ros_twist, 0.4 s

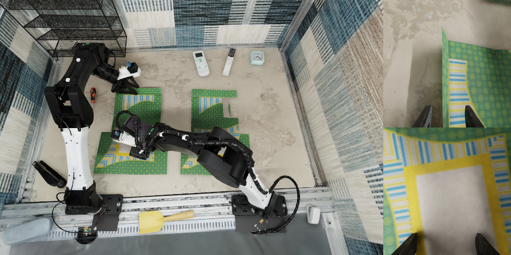R 220 167 18, 9 48 -87, 98 -18 0, 63. L 468 195 56, -12 -70 -71, -99 0 17, 36. Camera -11 -49 807, 37 0 -93, 1 -100 1

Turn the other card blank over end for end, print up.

right_twist: {linear: {x: -0.017, y: -0.042, z: -0.059}, angular: {x: -0.21, y: 0.09, z: 0.00}}
right_gripper: {position: 0.063}
left_twist: {linear: {x: 0.007, y: 0.017, z: -0.023}, angular: {x: 0.06, y: -0.03, z: 0.02}}
left_gripper: {position: 0.036}
